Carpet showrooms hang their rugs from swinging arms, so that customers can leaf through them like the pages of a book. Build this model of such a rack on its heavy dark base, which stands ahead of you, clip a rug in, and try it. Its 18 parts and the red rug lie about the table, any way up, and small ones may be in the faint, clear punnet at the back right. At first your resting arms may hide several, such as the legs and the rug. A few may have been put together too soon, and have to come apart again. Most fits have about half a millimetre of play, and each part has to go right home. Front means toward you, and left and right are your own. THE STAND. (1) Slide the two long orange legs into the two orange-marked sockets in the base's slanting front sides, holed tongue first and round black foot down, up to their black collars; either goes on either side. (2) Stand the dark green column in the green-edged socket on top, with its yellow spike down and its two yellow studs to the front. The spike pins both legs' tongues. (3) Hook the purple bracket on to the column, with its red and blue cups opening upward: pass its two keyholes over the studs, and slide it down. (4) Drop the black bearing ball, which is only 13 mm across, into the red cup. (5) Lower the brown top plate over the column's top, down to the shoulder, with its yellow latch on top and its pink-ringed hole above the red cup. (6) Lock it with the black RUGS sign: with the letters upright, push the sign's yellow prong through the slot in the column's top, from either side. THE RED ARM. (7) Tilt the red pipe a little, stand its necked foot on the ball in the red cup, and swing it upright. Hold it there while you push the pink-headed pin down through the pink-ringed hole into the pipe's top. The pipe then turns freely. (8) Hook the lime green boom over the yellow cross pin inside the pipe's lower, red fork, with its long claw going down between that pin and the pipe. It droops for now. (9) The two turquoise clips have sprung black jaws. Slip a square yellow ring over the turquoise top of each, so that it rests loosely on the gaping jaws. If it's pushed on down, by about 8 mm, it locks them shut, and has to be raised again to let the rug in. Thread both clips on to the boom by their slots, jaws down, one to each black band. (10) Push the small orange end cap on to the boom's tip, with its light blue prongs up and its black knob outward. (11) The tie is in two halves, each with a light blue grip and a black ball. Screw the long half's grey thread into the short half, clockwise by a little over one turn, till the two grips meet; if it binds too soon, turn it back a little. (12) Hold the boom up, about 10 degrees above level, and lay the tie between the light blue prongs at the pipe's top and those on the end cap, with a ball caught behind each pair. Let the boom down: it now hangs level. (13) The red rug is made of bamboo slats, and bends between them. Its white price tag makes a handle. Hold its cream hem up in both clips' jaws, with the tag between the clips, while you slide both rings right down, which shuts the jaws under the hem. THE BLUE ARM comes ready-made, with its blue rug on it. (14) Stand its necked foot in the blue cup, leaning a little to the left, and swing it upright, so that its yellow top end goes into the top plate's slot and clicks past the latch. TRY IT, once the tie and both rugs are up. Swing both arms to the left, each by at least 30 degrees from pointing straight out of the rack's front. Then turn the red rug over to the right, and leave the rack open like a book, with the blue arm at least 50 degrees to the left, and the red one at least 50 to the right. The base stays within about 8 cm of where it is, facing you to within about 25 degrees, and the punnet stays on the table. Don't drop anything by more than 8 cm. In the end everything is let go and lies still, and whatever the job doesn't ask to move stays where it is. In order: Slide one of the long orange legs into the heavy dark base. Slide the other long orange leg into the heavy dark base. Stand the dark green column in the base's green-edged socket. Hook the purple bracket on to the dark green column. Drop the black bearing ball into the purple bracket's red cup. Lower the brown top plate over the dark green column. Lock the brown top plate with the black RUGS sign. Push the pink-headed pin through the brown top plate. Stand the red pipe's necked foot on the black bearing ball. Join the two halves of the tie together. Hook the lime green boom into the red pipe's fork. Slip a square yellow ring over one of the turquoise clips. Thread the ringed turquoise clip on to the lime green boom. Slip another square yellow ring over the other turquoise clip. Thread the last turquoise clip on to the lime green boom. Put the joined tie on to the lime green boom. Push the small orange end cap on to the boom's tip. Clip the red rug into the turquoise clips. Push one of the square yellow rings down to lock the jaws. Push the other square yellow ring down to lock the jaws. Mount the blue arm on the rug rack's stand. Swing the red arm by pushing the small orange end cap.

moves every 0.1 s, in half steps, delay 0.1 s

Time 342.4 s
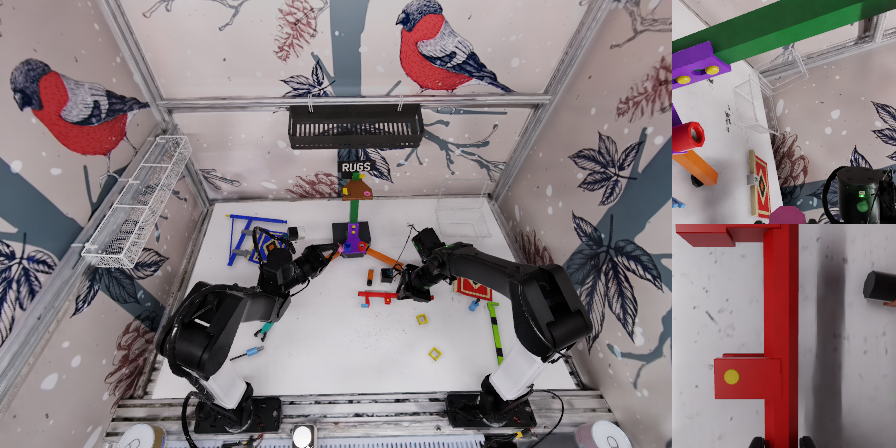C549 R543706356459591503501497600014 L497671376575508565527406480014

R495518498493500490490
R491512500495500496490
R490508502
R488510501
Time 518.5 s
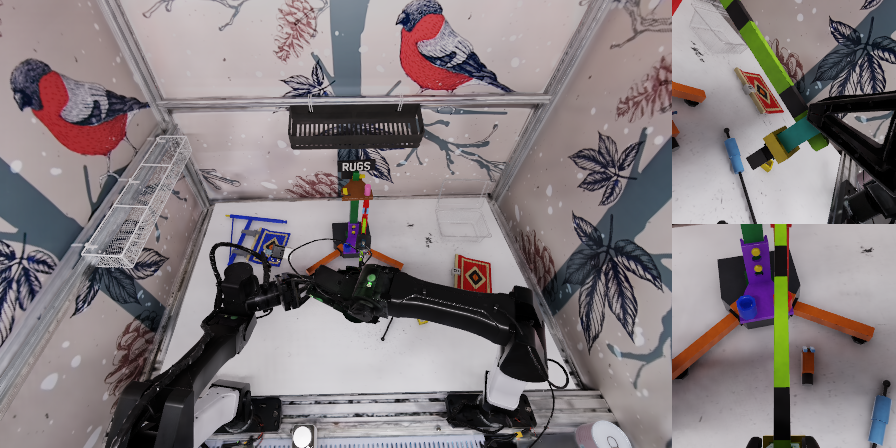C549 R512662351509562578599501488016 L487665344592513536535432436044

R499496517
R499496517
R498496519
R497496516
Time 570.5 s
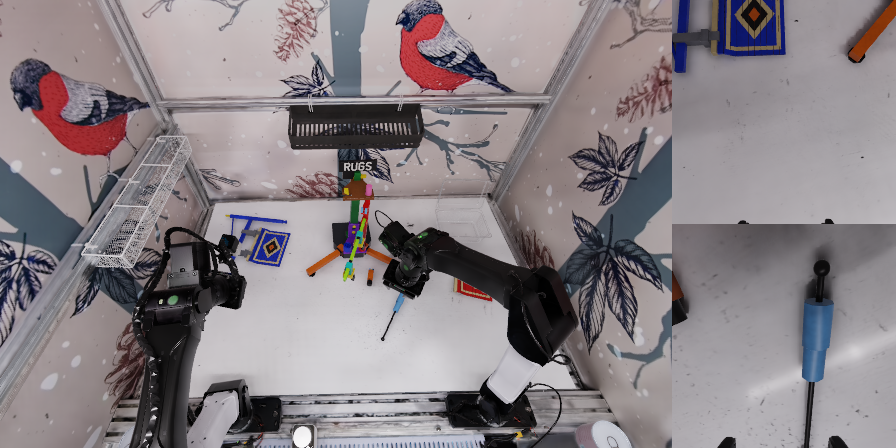C549 R540695353492599508588511454039 L439660340510579561598502480027

R523518478486502483500 L493506510506510496500
R522518479486502483500 L495506511506510496500
R521516479488502483500 L500506511504510495500
R521514477489502486500 L505504513504510495500
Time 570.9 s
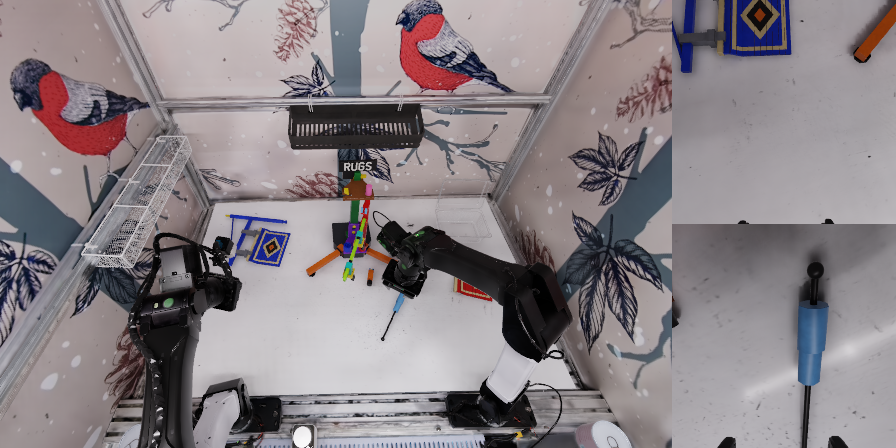C549 R541696354495600506588507453039 L436660340511578562598502480027

R522512475489502486500 L509504513503510497500
R520512476491500487500 L507504514503508497500
R520512476491500487500 L507504514503506497500
R518510480492500490500 L507504514503506497500
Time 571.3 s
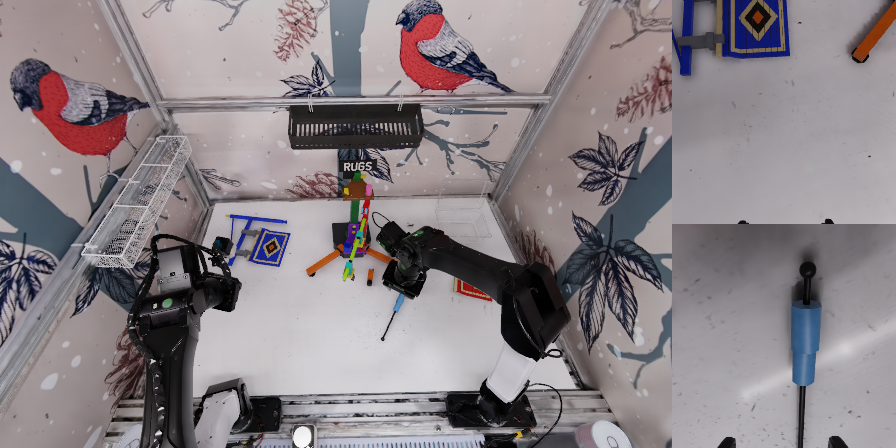C549 R541696353497600505588505452039 L436660340512577562598502478027

R514510484493500492500 L506504511
R511508490495500496500 L503500508
R507506494 L502500505
R504504495
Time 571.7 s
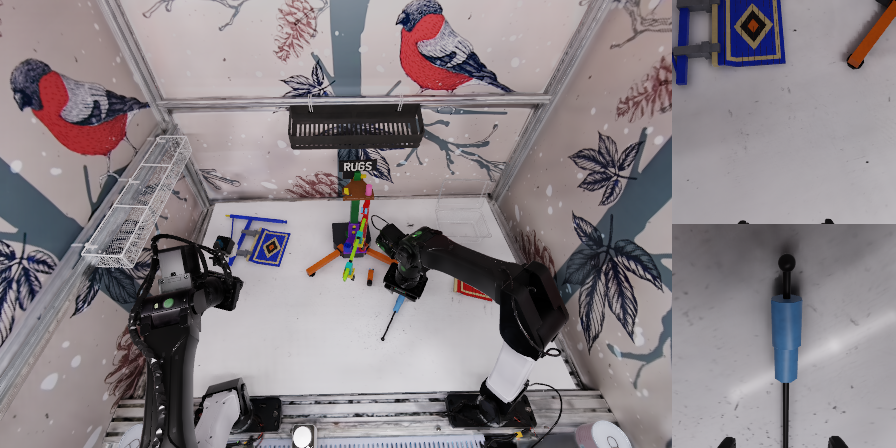C549 R543697351500600502588501452039 L437660341514576564597502476027

R503504497
R502504496
hold
hold
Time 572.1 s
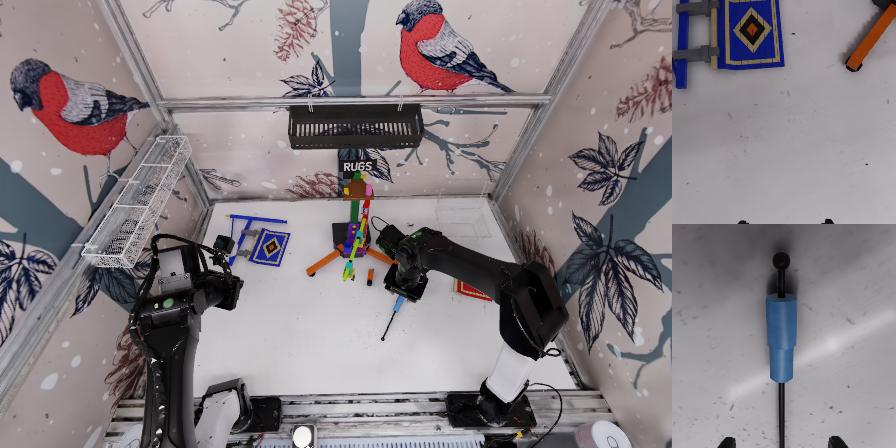C549 R543697351501600501588500452039 L437660342514575564597502476027

hold
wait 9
R501524503
R502550505
R502568505
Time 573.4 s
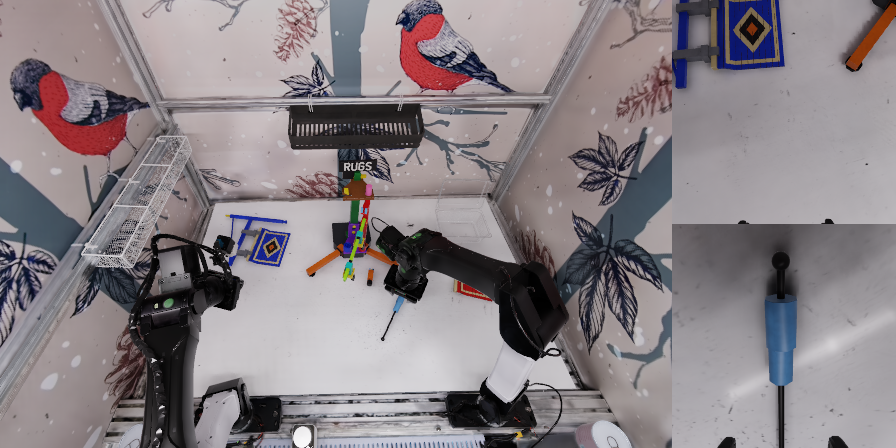C549 R543699350501600501588500452039 L437660341514575564597502476027

R498570510
R493556515
R493546516
R493536516
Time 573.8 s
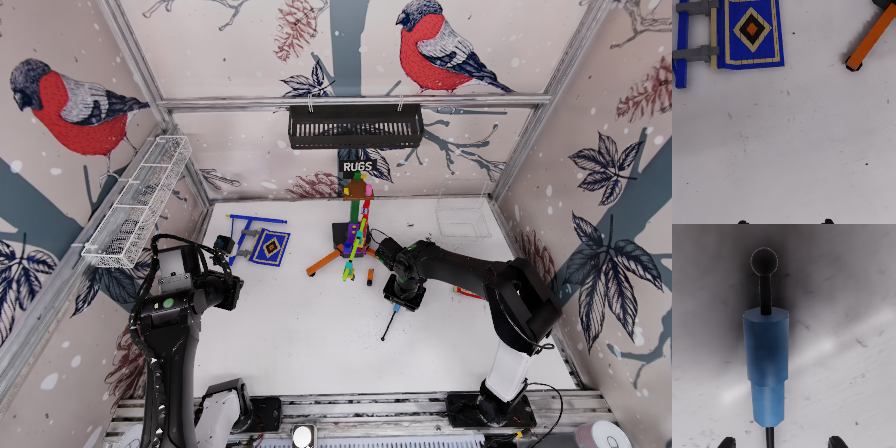C549 R544709349502600500588499452039 L437660341514575564597502476027

R495536511
R499530508
R499526506
R499524506
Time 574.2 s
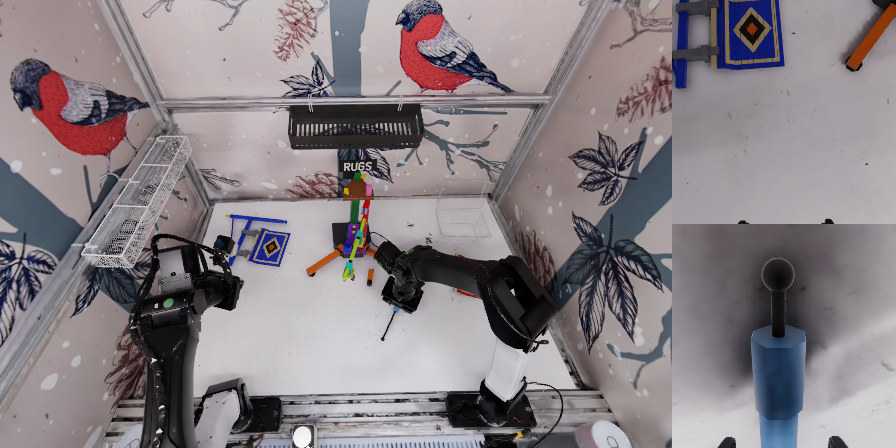C549 R543713350501600502588500452039 L437660341514575564597502476027

R502524505
R502522505
R503522503
R502516505
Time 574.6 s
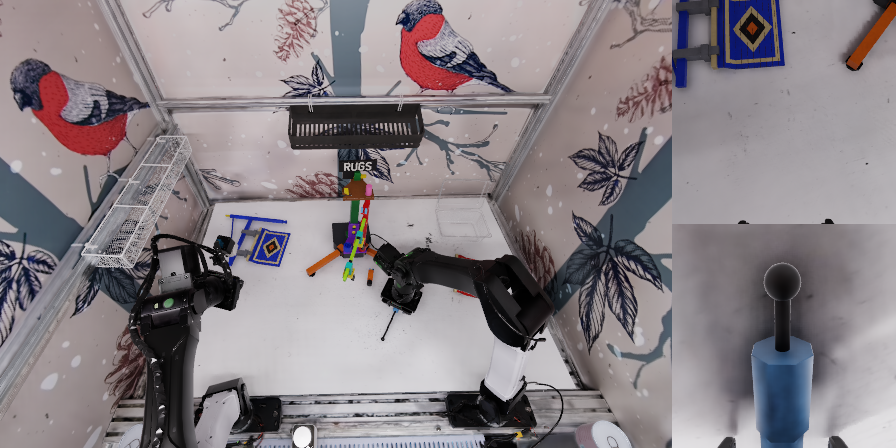C549 R543716351500600502588501452039 L437660341514576564597502476027

R503512503
R504508502
R504506502
R504504502498500499462
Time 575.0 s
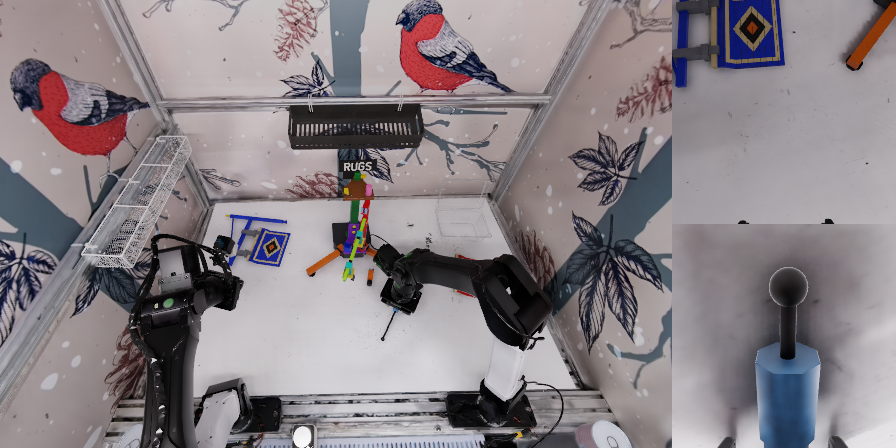C549 R543717351500600503588501452039 L437660341514576564597502476027

R504502502498500499462
R504502502498500499484
R504502500498500499485
R504502500498500499485
R503502499498500499485
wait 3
R503486499 L528504486503500499500
R503468499 L554510474505500498500
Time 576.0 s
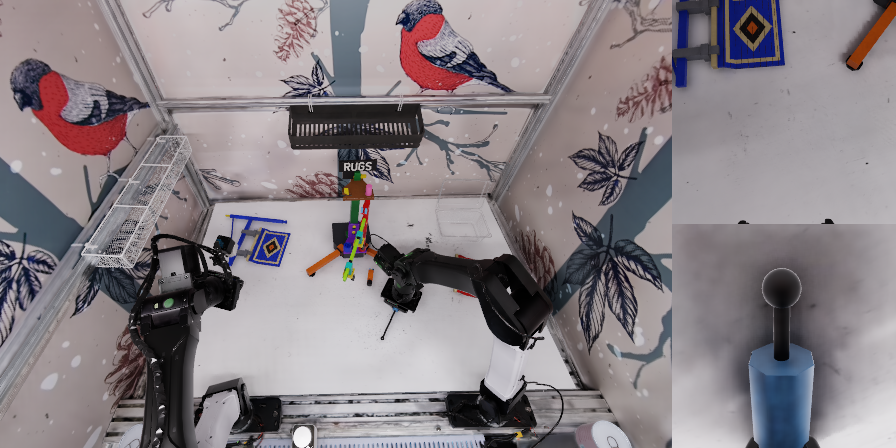C549 R543717351500600503588501452016 L437660341514576564597502476027

R503450499 L575514466506498496500
R498448504 L555496474512494497500
R510438502508492501490 L548496482512486497500
R522428499514488502490 L550502487512482497500
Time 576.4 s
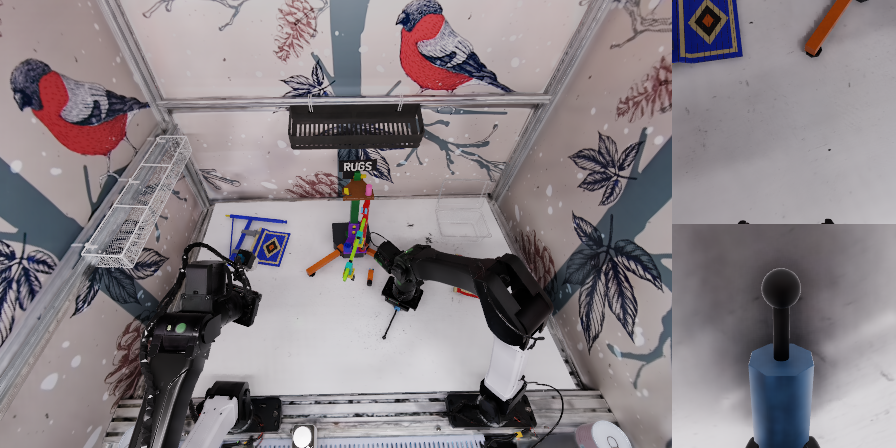C549 R544714351502600500588498453016 L449663334518575564595502470027

R534418498519484502490 L563510482511484496500
R532434497518486499490 L542500490513478495500
R540446494518482495490 L536498499516472494500
R547452493519480493490 L541502501517472492500
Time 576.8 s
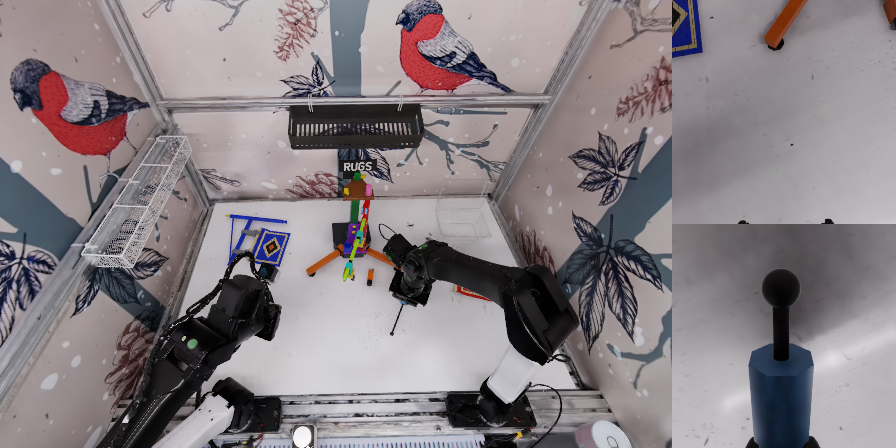C549 R547704351500600507591504458016 L461667329520575563594502467027

R554446492522478495490 L559508496517476492500
R545448498521482496490 L543504502515476491500
R542448499523480497490 L545506507516474490504
R544450500522476495490 L551506508517476488500
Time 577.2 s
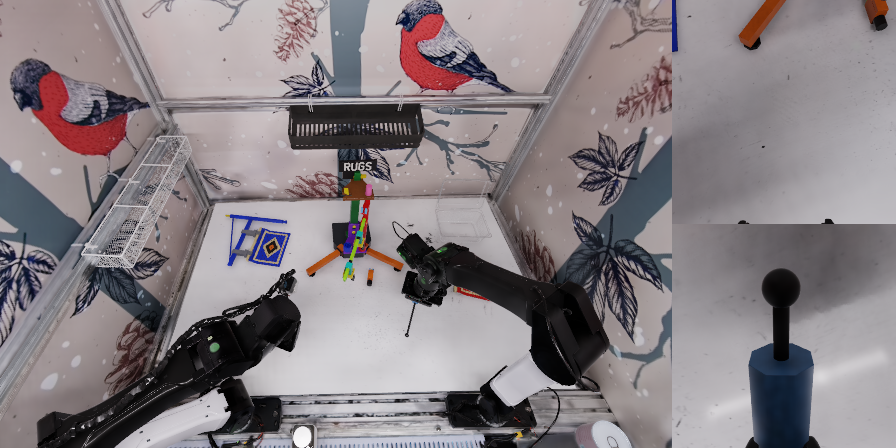C549 R554698349500599515594505467016 L471671326519573566595504469028

R552446497524474495490 L570512501516482490500
R539452500523480497490 L556508503514482489500
R540452498524478495490 L556508508514482489500
R540452498524476495490 L560510507517484488500
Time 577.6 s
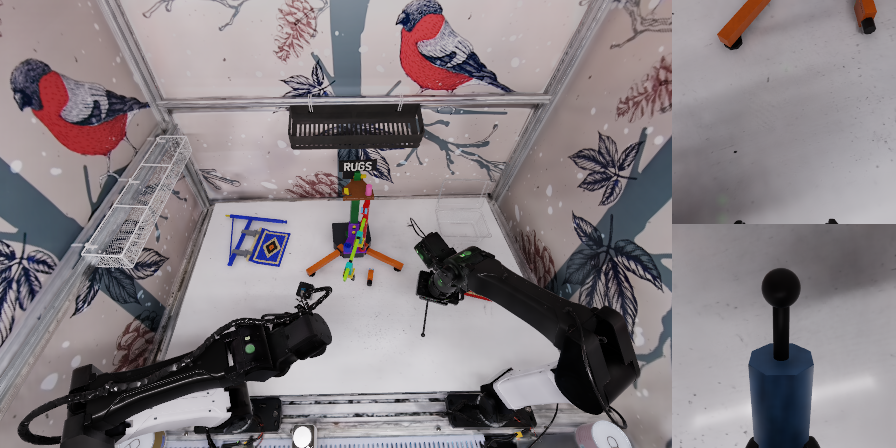C549 R561691348499597524597506477016 L480675324515572568596505473030

R549446498526474496490 L575516503517488488500
R539452500523480497490 L562508504515490487500
R536452499521478496490 L562510508515490487500
R537454497522474495490 L567510512516490485500
